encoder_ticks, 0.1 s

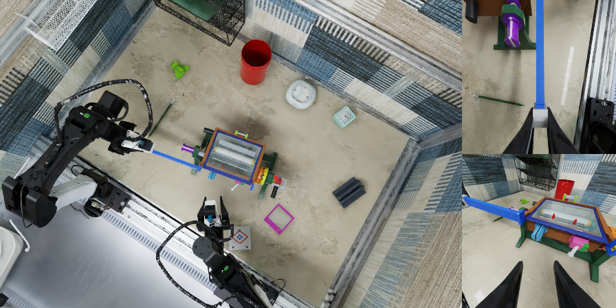R joints 76 59 13 20 39 14, 173 -57 128, 78 53 -34, 58 -82 4, 48. L joints 4 68 52 -70 30 82, 195 237 140, 9 -48 -87, -98 -20 1, 17. Camera 163 -126 1189, 16 9 -98, 53 -85 0
2911,2718,2197,2280,2489,2202,48,2097,2817,2643,1250,2384,2978,17

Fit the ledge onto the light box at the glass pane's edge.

2911,2718,2197,2280,2489,2202,48,2070,2811,2641,1267,2379,2945,0
